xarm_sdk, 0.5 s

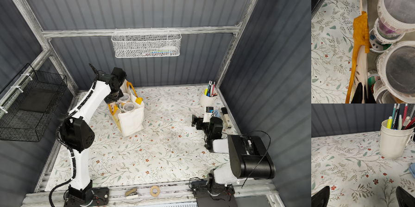R 368 -328 104, 94 0 -33, -3 -100 -9, 92. L 463 202 204, 40 30 -86, 52 -85 -5, 6. Camera -115 -22 825, 64 -4 -76, -7 -100 -1
right.set_servo_cartesian([367.6, -328.3, 103.7, -164.2, -69.9, -16.6])
right.set_gripper_position(850)
left.set_servo_cartesian([462.7, 201.5, 204.2, -176.5, -30.0, 29.9])
left.set_gripper_position(54)

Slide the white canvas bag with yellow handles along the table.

right.set_servo_cartesian([367.6, -328.2, 103.8, -164.1, -70.0, -16.6])
left.set_servo_cartesian([447.3, 196.0, 235.3, -178.8, -32.3, 18.5])
left.set_gripper_position(0)
